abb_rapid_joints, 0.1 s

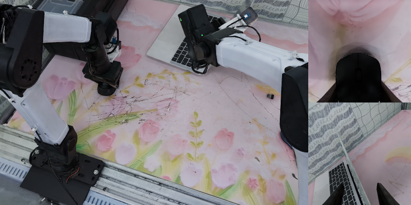R joints 46 123 97 -24 61 71, 459 -34 159, 84 -37 -40, -52 -77 -38, 54. L joints 0 93 52 -44 0 1, 278 305 20, 6 -2 -100, 0 -100 2, 57. Camera -135 -19 699, 49 20 -85, 33 -94 -3
T_ROB_R: MoveAbsJ [45.7,122.9,96.6,-24.0,60.5,70.6], vmax, fine, tool0;
T_ROB_R: g_MoveTo 54.1;
T_ROB_L: MoveAbsJ [-0.4,93.4,51.8,-43.9,0.3,0.6], vmax, fine, tool0;
T_ROB_L: g_MoveTo 57.2;

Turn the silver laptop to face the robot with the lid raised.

T_ROB_R: MoveAbsJ [42.9,126.6,104.1,-26.5,59.9,70.2], vmax, fine, tool0;
T_ROB_R: g_MoveTo 55.2;
T_ROB_L: g_MoveTo 44.2;
